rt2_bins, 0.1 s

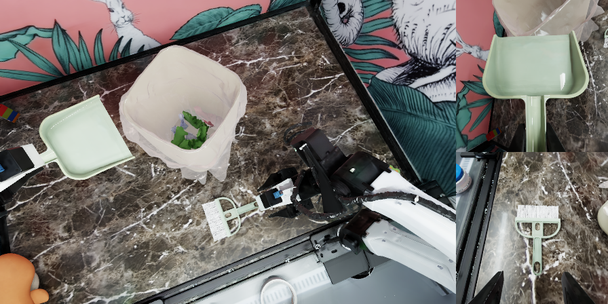R 155 -123 108, -2 72 -70, 100 1 -2, 60. L 334 254 341, 42 -48 -77, -90 -13 -42, 18. Camera 131 -10 750, 26 -10 -96, -36 -93 0

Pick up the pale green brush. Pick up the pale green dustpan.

0 128 128 128 128 128 128 98 126 132 118 125 133 129 255
